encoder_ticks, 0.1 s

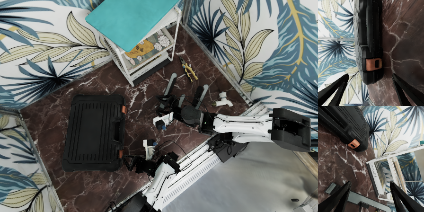R joints 40 77 26 33 14 -59, 320 -85 151, 85 42 -33, 47 -28 84, 86. L joints -74 109 52 -70 -63 -48, 196 154 80, 76 51 -40, -26 -32 -91, 92. Camera 177 24 814, 20 -16 -97, -56 -83 2
2498,2927,2339,2422,2203,1379,86,1202,3292,2639,1255,1335,1497,92

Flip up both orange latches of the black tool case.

2468,2990,2361,2515,2066,1249,87,1238,3334,2580,1386,1270,1533,93
